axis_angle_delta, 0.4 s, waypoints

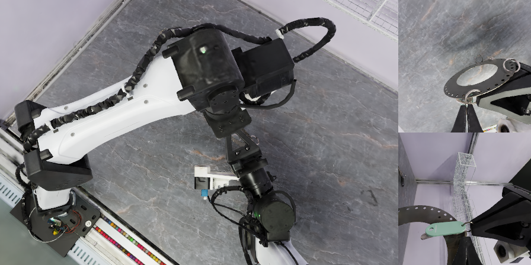R 345 55 193, 46 85 27, -22 -18 96, 2. L 352 81 222, 18 -2 -98, -47 -88 -7, 1. Camera 169 7 769, 22 16 -96, 58 -81 0

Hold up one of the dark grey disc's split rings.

right position: 0.3 0.4 -3.0; rotation: -0.66 0.75 0.03 6.2; gripper: 0.0
left position: -0.4 -0.4 0.9; rotation: -0.49 -0.87 -0.06 13.2; gripper: 0.0
